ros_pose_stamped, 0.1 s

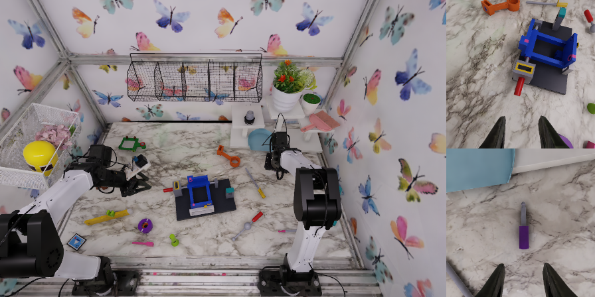R 445 -317 72, 46 -14 -88, -25 -97 2, 41. L 303 209 153, 29 -65 -70, -88 -46 6, 38. Camera -125 -75 881, 63 -1 -77, 0 -100 1
right_pose: {position: {x: 0.4449, y: -0.3172, z: 0.0720}, orientation: {x: 0.961, y: -0.121, z: 0.243, w: 0.043}}
right_gripper: {position: 0.0411}
left_pose: {position: {x: 0.3027, y: 0.2090, z: 0.1535}, orientation: {x: 0.795, y: -0.468, z: 0.316, w: 0.221}}
left_gripper: {position: 0.0384}

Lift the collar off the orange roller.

right_pose: {position: {x: 0.4491, y: -0.3269, z: 0.0633}, orientation: {x: 0.959, y: -0.120, z: 0.253, w: 0.032}}
right_gripper: {position: 0.0416}
left_pose: {position: {x: 0.2508, y: 0.2130, z: 0.1076}, orientation: {x: 0.870, y: -0.445, z: 0.145, w: 0.151}}
left_gripper: {position: 0.0562}
